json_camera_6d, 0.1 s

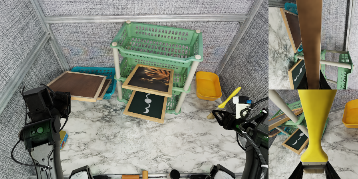R 386 108 706, -38 -36 85, 88 14 46, 37. L -282 28 648, -3 -38 92, 14 -92 -37, 14. Camera 893, -1 -64 -77
{"right": {"position": [0.386, 0.108, 0.706], "rotation": [0.285, -0.923, -0.257, 0.878, 0.144, 0.456], "gripper": 0.037}, "left": {"position": [-0.282, 0.028, 0.648], "rotation": [-0.989, -0.120, -0.086, 0.144, -0.917, -0.371], "gripper": 0.014}}

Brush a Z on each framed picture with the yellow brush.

{"right": {"position": [0.386, 0.108, 0.706], "rotation": [0.285, -0.923, -0.257, 0.878, 0.144, 0.457], "gripper": 0.000}, "left": {"position": [-0.297, -0.006, 0.671], "rotation": [-0.989, -0.105, -0.102, 0.141, -0.878, -0.457], "gripper": 0.000}}
